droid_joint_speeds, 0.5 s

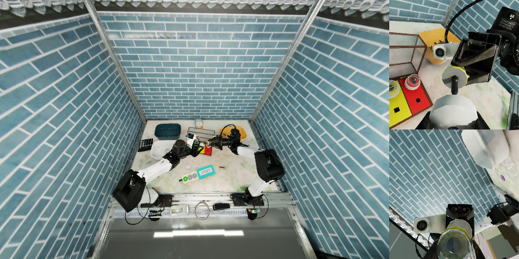R joints 13 100 51 34 -76 108, 335 -57 201, 1 100 -6, -54 -5 -84, 31. L joints -35 79 41 21 25 -25, 297 9 208, 47 -84 -27, -67 -54 51, 40. Camera -107 61 891, 63 -1 -77, -1 -100 1

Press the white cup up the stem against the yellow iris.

[0.00, 0.00, 0.00, 0.00, 0.00, 0.00, 0.79, -0.03, 0.10, 0.06, 0.01, 0.00, -0.01, 0.68]
